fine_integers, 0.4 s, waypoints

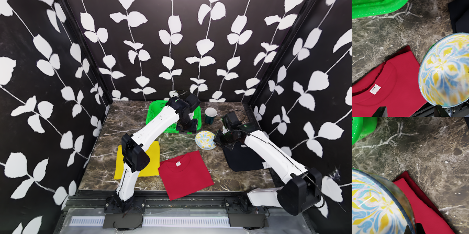R 270 -169 174, 26 27 -93, -40 -84 -36, 3. L 303 -28 229, 6 -33 -94, -22 -92 31, 46. Camera -122 58 880, 63 -1 -77, 0 -100 1
27020,-16870,17389,-27245,6433,-2803,345,30312,-2790,22877,27962,-3018,1312,4611

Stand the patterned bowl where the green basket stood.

27020,-16870,17389,-27245,6433,-2803,0,30203,-3584,23783,27560,-1902,1351,4602
